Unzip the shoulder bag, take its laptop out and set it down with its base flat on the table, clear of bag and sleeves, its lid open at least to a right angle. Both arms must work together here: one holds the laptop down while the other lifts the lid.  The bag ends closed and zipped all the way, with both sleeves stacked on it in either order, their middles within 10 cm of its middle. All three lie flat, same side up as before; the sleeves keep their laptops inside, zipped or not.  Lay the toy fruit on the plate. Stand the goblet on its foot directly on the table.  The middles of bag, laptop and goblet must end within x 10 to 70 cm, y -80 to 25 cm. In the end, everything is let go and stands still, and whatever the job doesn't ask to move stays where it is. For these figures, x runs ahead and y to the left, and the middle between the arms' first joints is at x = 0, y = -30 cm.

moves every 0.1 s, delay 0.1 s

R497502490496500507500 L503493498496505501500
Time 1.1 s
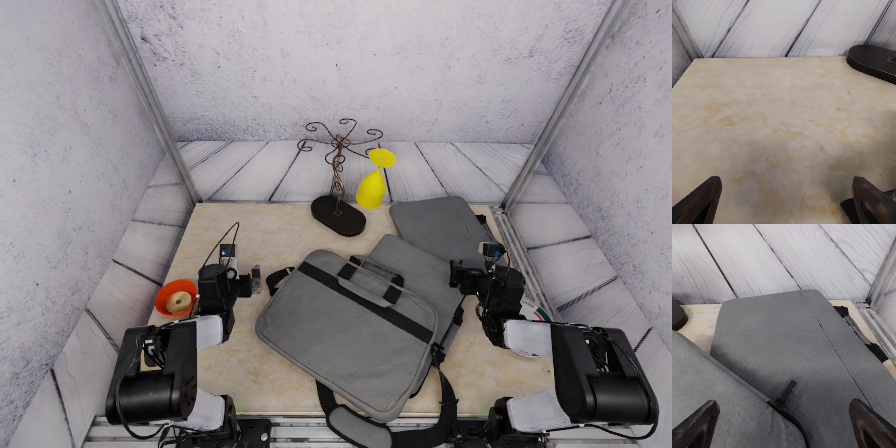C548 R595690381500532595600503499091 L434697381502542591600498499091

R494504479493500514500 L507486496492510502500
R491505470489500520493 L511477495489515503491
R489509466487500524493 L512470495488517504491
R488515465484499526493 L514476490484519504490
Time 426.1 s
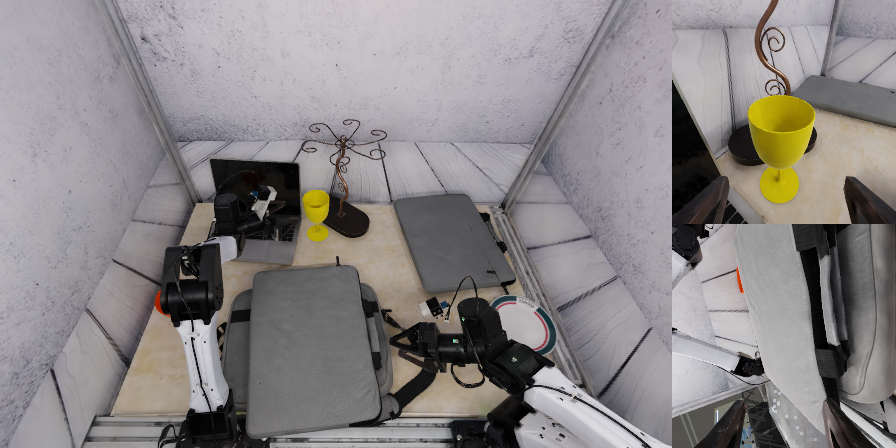C548 R534684319413546519544589490053 L467680419582516554556493417078

L470490462487487522494
L470494457484486521491
L471497453482486519494
L472501451480485517490
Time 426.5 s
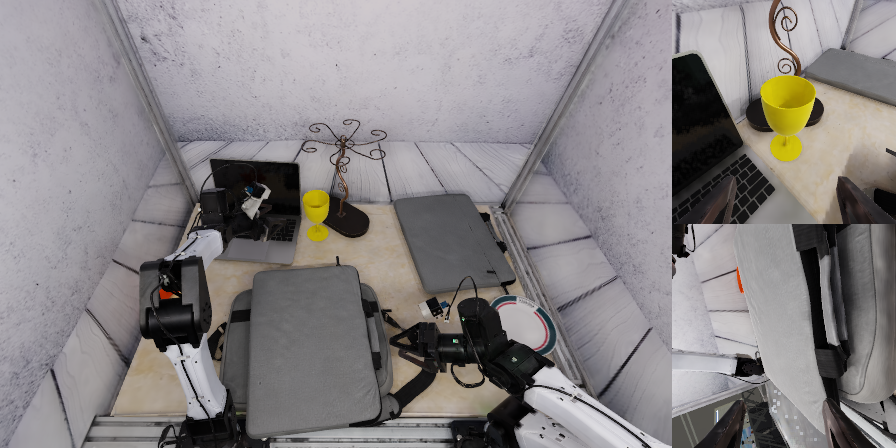C548 R534684319413546519544589490053 L459676411570537561567496426068

L473505449479484516493
L474507447478484515490
L474507447478484515494
L473506446478483515491
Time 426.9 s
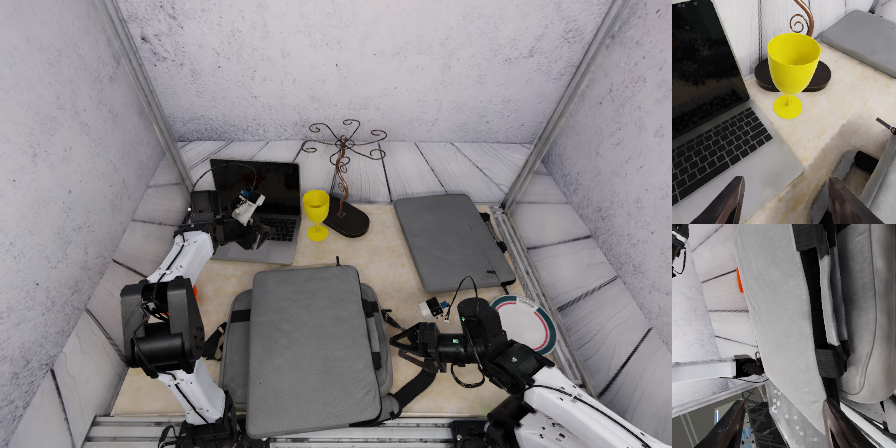C548 R534684319413546519544589490053 L451676397552560561579493439054

L473506445478483514494
L473506443478483514490
L473506443478482513493
L474506442478482513490
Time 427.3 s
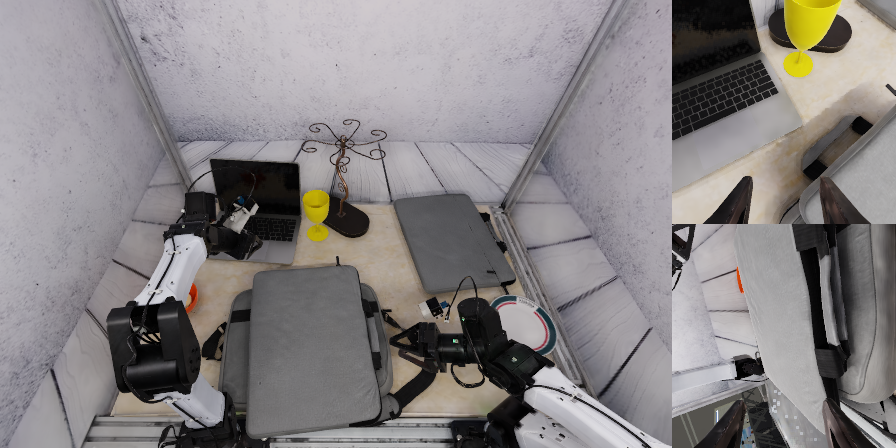C548 R534684319413546519544589490053 L444677385534576555588494453042

L474505442477482513494
L476505441477482513490
L478504441478482513493
L481501442478482511486
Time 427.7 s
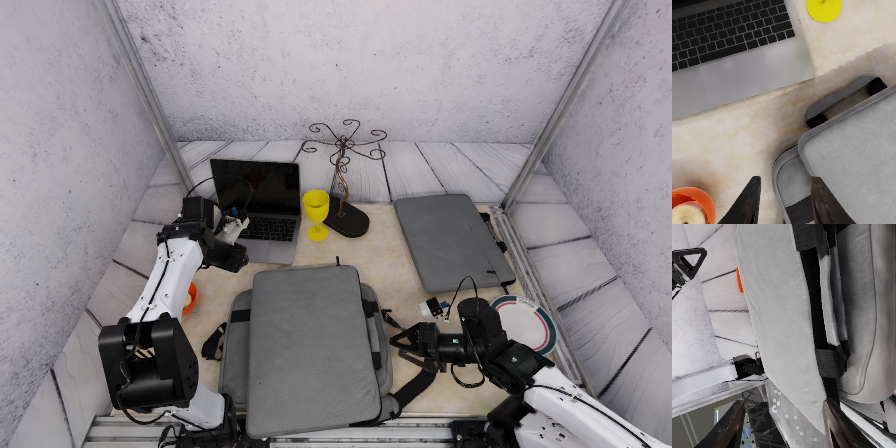C548 R534684319413546519544589490053 L438680373518589543594496467031

L484499442478482509490
L488499445479483506485
L491498450481485505490
L493496455485487504495
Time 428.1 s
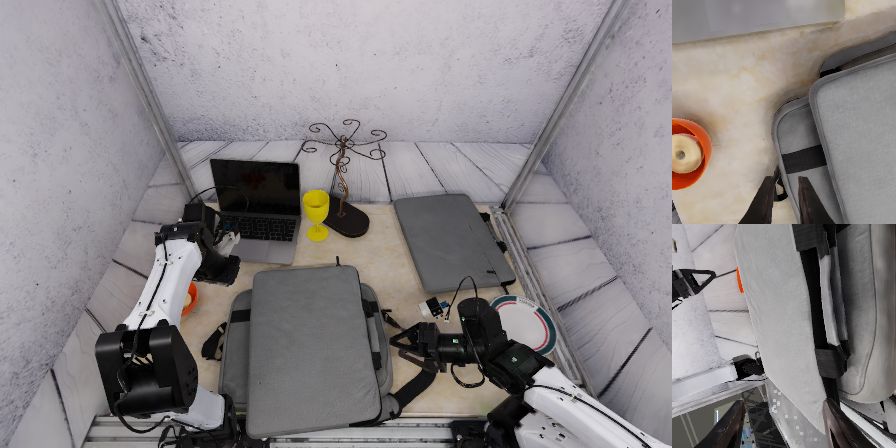C548 R534684319413546519544589490053 L433683359506597524599498484013

L496493466490491504500
L497493470492493503490
L497493472493494503490
L497493473493494503500
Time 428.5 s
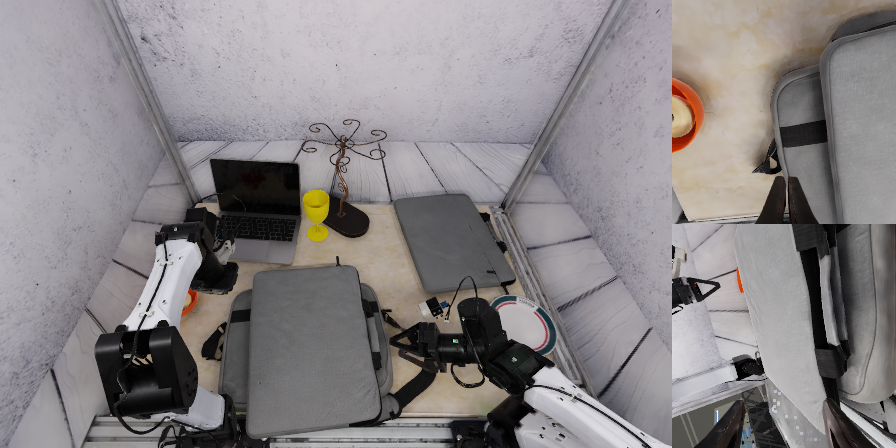C548 R534684319413546519544589490053 L432684352503599514600498493001

L497493474493495503500
L498493475494495502500
L498494475494496502500
L498494476494496502500
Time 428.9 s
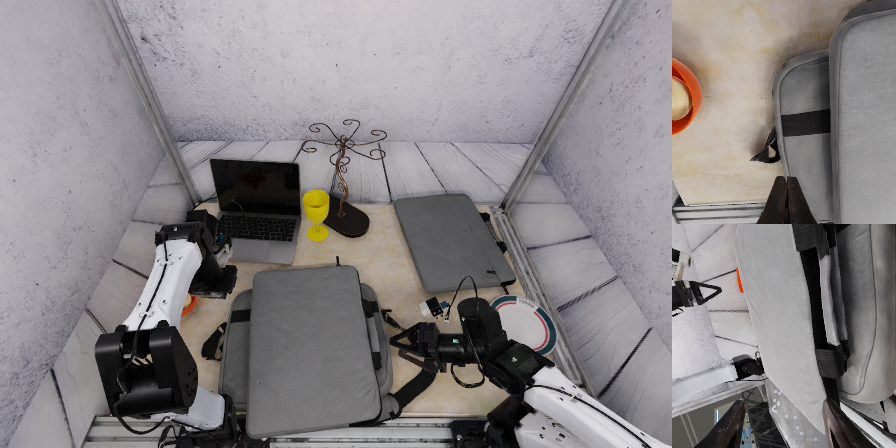C548 R534684319413546519544589490053 L432684349501600509600499498000

L498494476494496502500
L498494479495497502500
L499494481496498502500
L499494483497499502500
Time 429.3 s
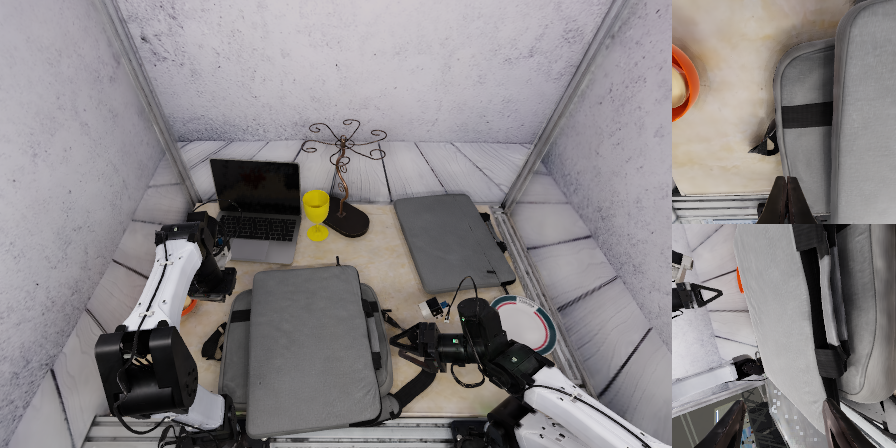C548 R534684319413546519544589490053 L432684347501600505600499501000

L499494484498499502500
L499494485
L499494485
L499495486
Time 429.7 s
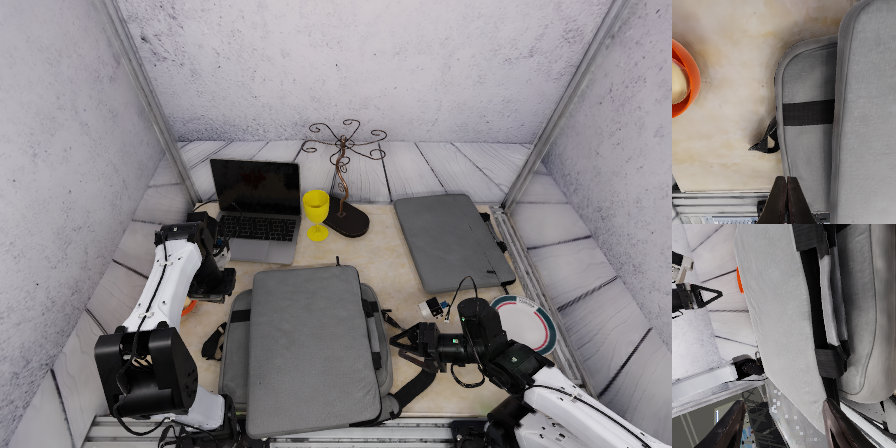C548 R534684319413546519544589490053 L431683346500600505600500502000

L500497489
L500500493
L500501497
hold
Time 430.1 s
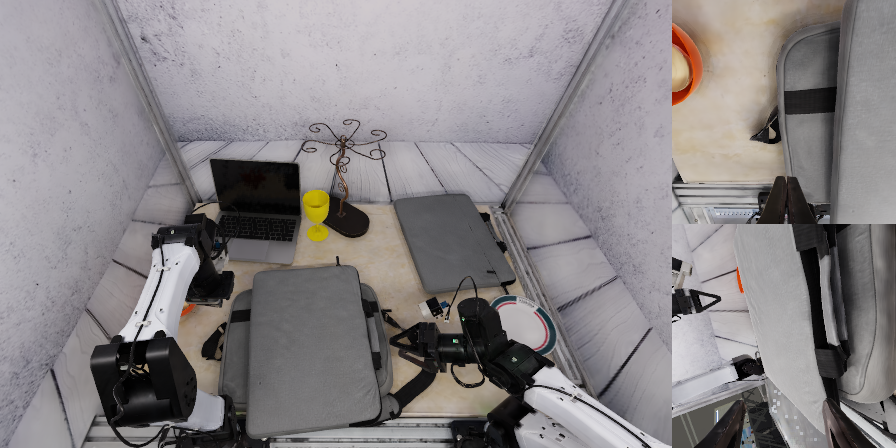C548 R534684319413546519544589490053 L431682343499600503600501502000

hold
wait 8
L506511492
L511521483
L513524479
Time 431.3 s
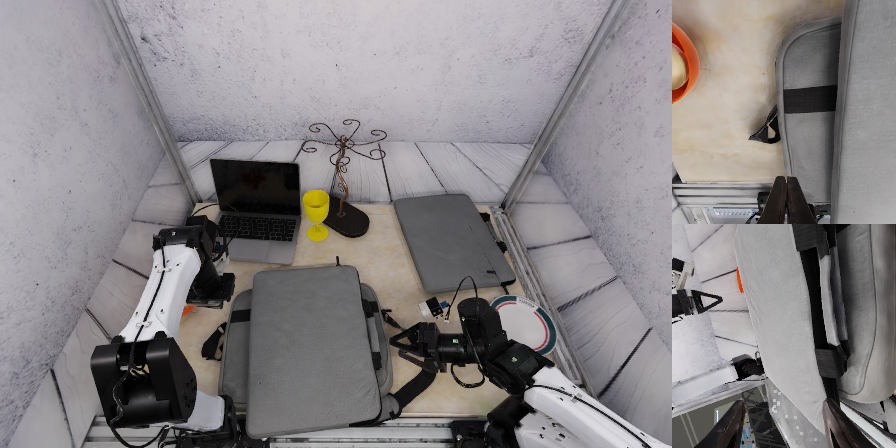C548 R534684319413546519544589490053 L432684341499600502600501501000

L512522480
L513523482504499500500
L512522484503499500500
L511524486503498500500
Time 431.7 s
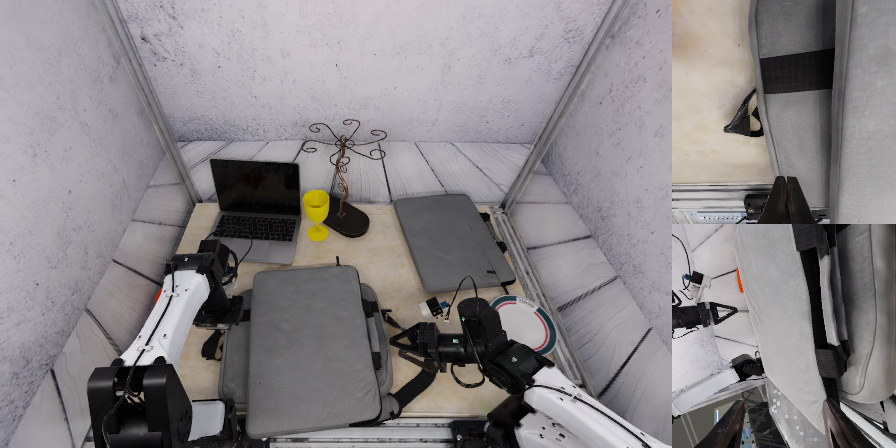C548 R534684319413546519544589490053 L437694330499600500600501499000

L510526489503498500500
L508529493503498500500
L507528498503498500500
L508518506504498500500
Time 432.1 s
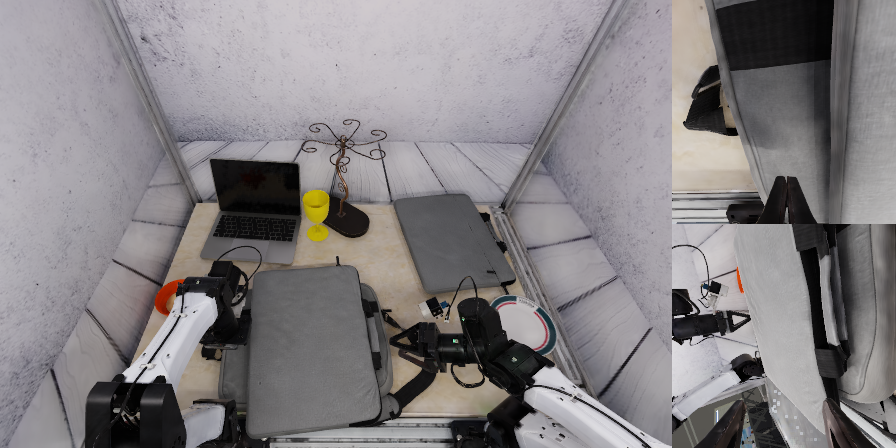C548 R534684319413546519544589490053 L440702325499600500600501500000

L511510510504498500500
L514503511504498500500
L515502508502497500500
L516502506
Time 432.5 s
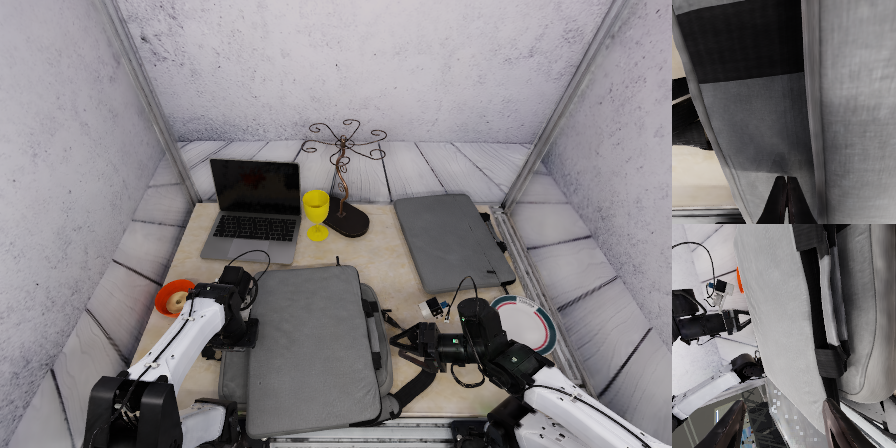C548 R534684319413546519544589490053 L445706327499600504600501499000

L515502506499497501500
L518501506
L521500507
L517498507501498497500
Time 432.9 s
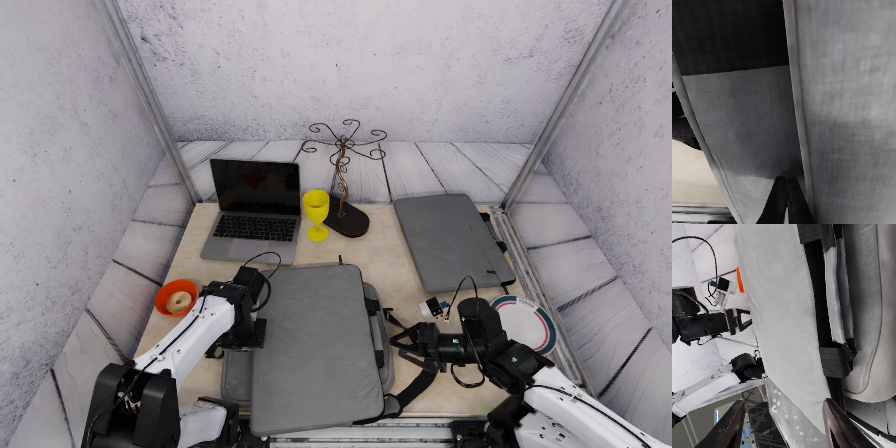C548 R534684319413546519544589490053 L448707327494600502600506500000

L512498507501498496500
L500496506501498496500
L490495506501499496500
L485486506501500496514
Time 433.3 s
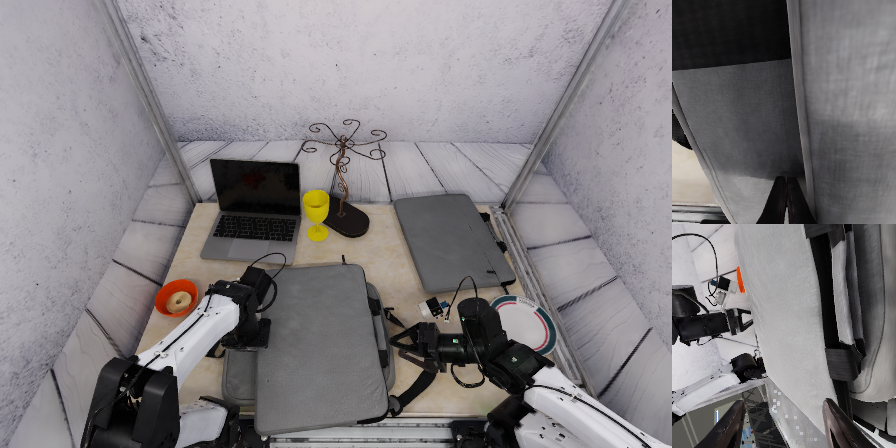C548 R534684319413546519544589490053 L449707327496600502600504502000

L481477506501501497508
L482461507501503498514
L482451508501504498507
L476457509499507499516
